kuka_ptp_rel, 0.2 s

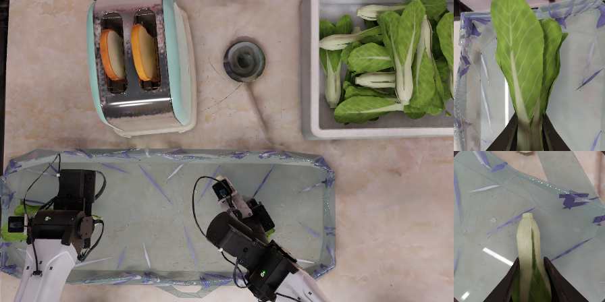R joints 53 108 64 -20 12 20, 286 13 33, 43 21 -88, 50 -87 3, 37. L joints -1 95 55 -55 -24 -91, 252 370 47, -7 42 -91, 100 1 -7, 31. Camera 366 10 953, 4 3 -100, 0 -100 -3

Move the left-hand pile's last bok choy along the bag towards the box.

R: PTP_REL {A1 0.07, A2 -1.22, A3 2.92, A4 -2.04, A5 0.17, A6 -0.02}
R: GRIP(31.1)
L: PTP_REL {A1 0.16, A2 -0.96, A3 2.73, A4 -1.60, A5 0.03, A6 0.12}
L: GRIP(22.6)
